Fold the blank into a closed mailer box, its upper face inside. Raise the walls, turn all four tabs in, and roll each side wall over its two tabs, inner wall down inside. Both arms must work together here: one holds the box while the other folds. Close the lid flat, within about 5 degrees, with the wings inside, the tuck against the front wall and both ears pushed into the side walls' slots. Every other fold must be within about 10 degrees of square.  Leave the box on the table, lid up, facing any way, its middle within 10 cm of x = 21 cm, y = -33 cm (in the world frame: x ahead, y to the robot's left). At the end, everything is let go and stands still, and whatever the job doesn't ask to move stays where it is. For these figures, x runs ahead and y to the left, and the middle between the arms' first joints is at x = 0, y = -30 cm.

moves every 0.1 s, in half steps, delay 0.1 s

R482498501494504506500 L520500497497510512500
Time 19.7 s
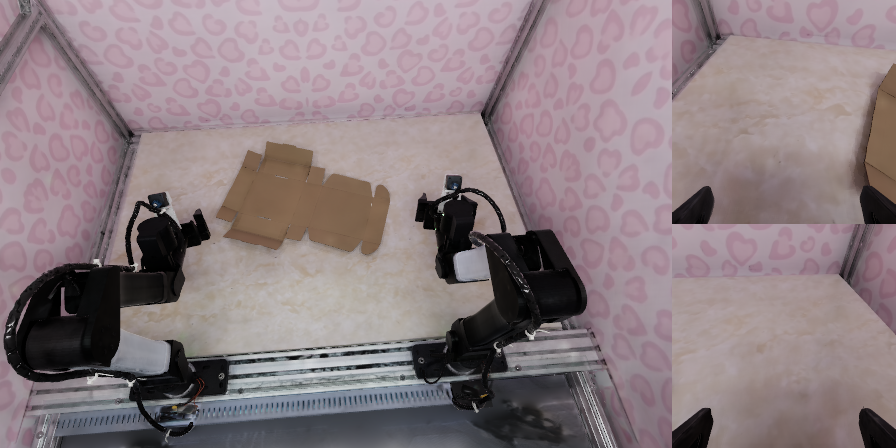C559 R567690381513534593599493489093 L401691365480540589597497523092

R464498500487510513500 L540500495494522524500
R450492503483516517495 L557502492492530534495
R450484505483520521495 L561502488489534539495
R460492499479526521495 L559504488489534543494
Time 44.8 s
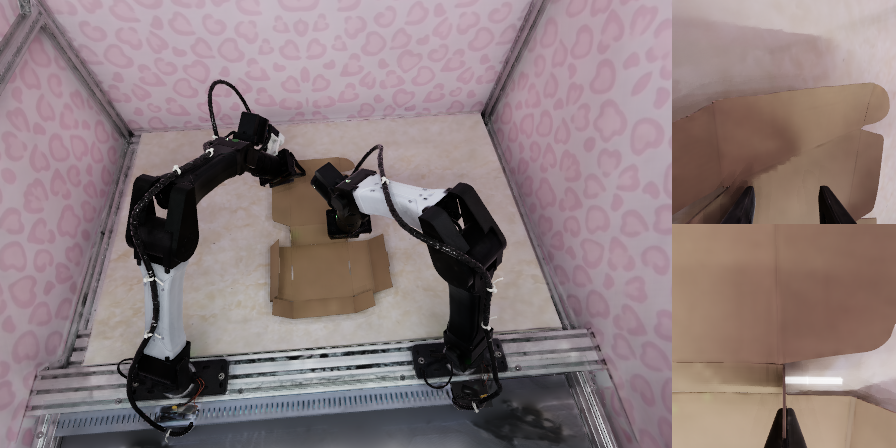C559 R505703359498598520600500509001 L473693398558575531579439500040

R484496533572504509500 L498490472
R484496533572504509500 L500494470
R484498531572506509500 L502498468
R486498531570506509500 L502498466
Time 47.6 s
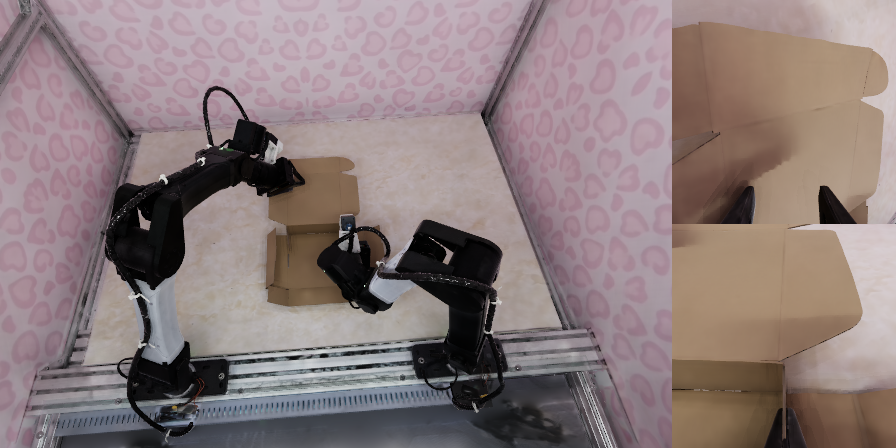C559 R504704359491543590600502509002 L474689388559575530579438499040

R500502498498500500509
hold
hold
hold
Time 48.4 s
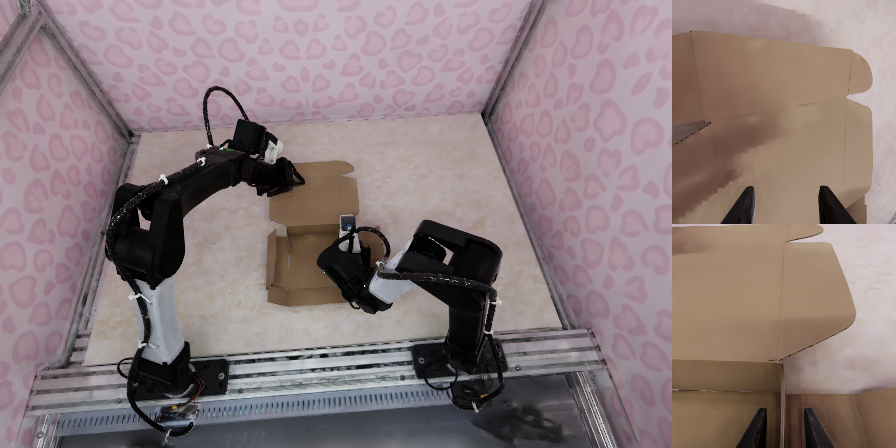C559 R504705359491544589600501509024 L474689388559575530579438499040

hold
hold
R500478478
R501458456
R504446446
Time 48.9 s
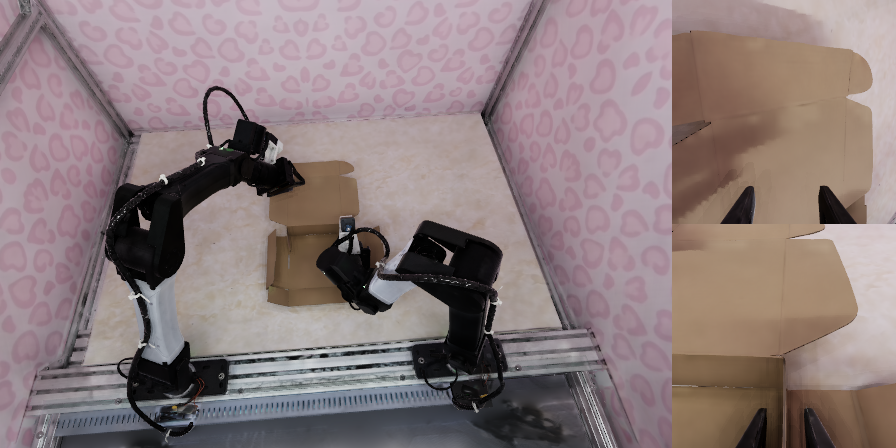C559 R504705358491545589600501509024 L474689388559575530579438499040

R512458449505494488500
R521488451506486470500
R523508452509478457500
R519506451511472453500
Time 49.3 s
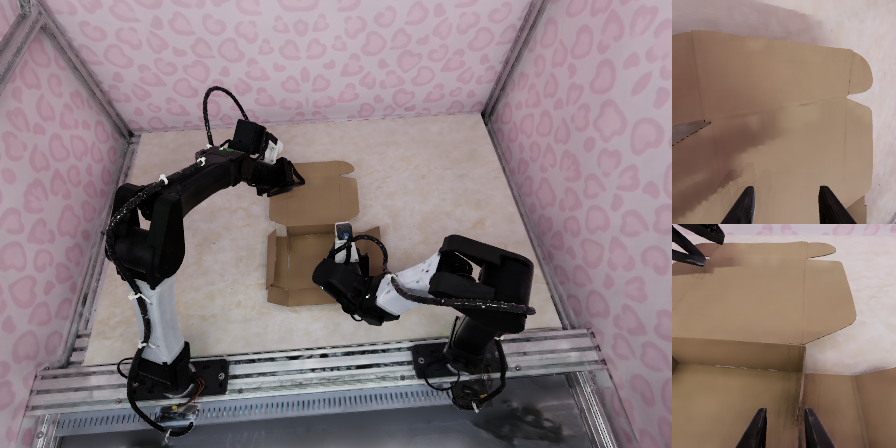C559 R501697349485543589599499517024 L474690388559575530579438499040

R511494455515470455500
R505486456517468457500
R501484456517468457505
R501484458517468457505
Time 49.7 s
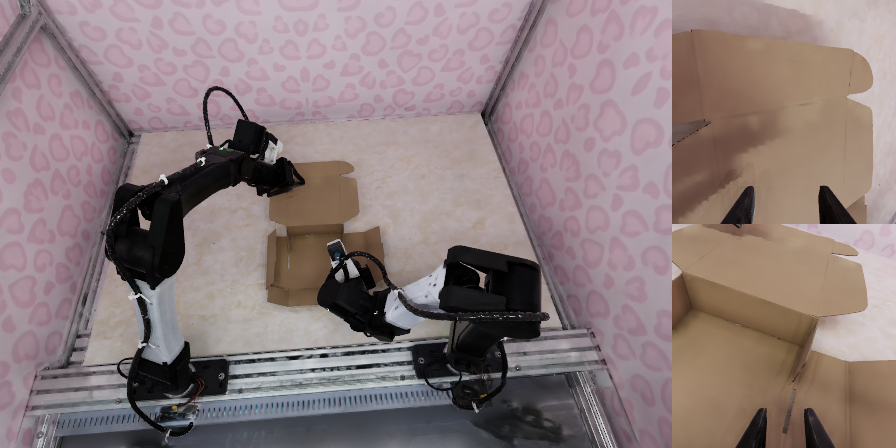C559 R502699341480543588593479531024 L474690388559575530579438499040

R503484458517468457505
R507490456517468455500
R509494457517468453500
R509496457517468451500
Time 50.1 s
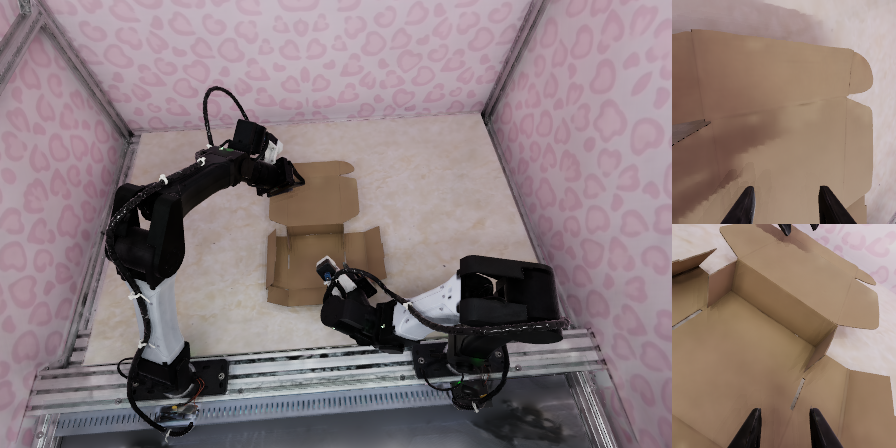C559 R500696332470541586578459547031 L474690388559575530579438499040

R511496457517468451500
R511496457517468451500
R511498457517468451500 L487476489
R513500459517468451500 L471452480
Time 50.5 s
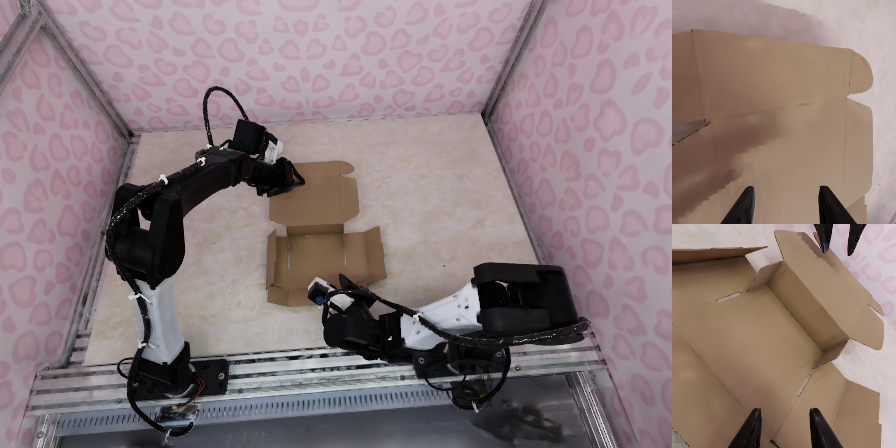C559 R499695324464542583561443555031 L474690388559575530579438499040

R514502475515478463500 L473450480
R513500479514480467505 L479462458497502508489
R513500479512482469505 L484490437491504515489
R510498475512480469500 L486512417484504523494
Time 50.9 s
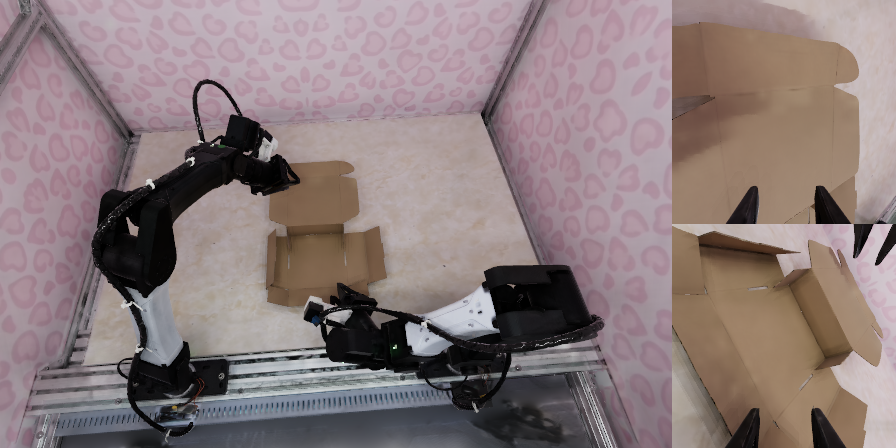C559 R498695318459544580542431559033 L472684384558576530579439500036

R507502482512480471500 L486520409482504529489
R503506492512482471500 L488518407482504533489
R500506496512482475500 L484514413484504533494
R496510494510480475500 L478516412482502533490
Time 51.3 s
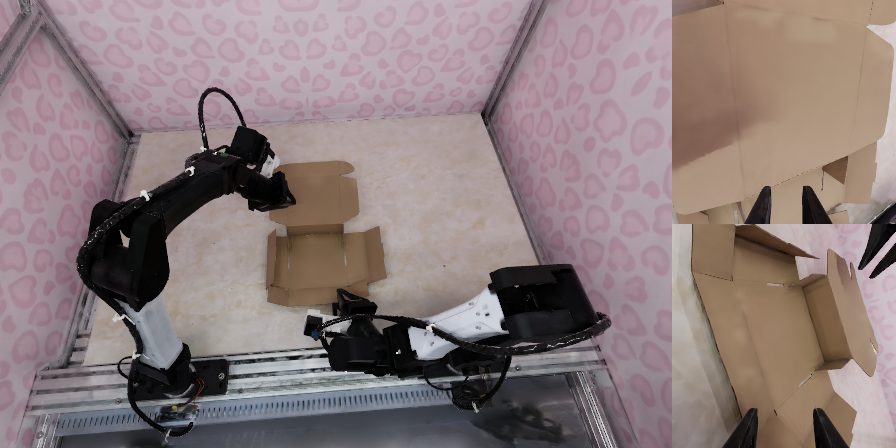C559 R499696315457545578525423559036 L471686369549585520586450503020

R494514494508480474500 L476518412482502533490
R495516492506480478500 L476518414482500533494
R496514494503484482500 L478512436486498525500
R496514494503486484505 L480510448488498523489
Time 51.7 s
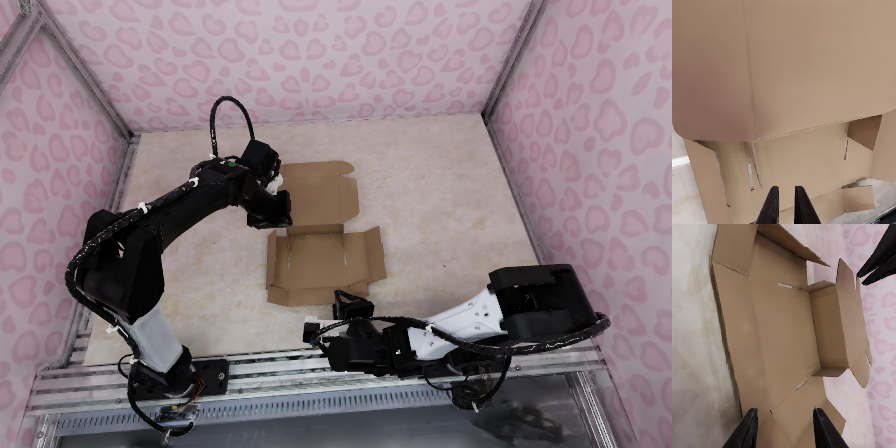C559 R499696314456547577512418557036 L470688356537592511593462504011

R496514494503486486505 L479510456491496519489
R496514494503488488500 L481510459491498519500
R498514496501488490500 L485506459491498517500
R498514496501490490500 L486504467493498516500
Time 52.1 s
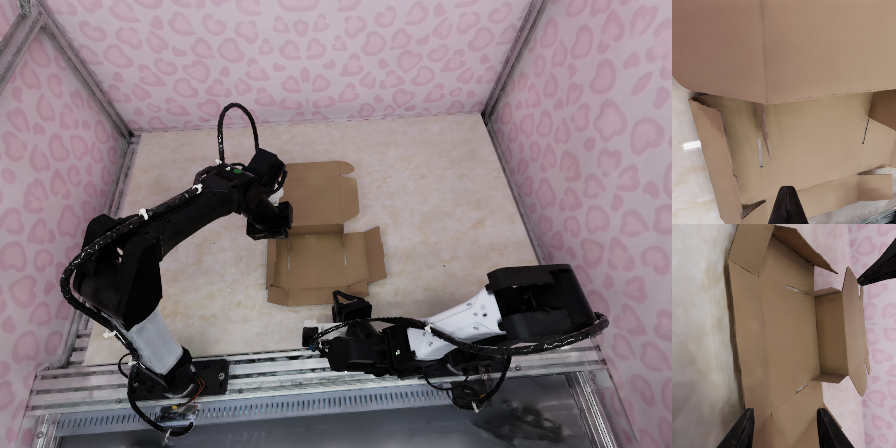C559 R498697313455548575505417556040 L469690349530595506595470505000

R500512496501490490500 L486502473493498514500
R500510498501492492500 L486502475495498512500
R498510498501492492500 L486502475495498512500
R500510498500492494500 L486502475495498512500
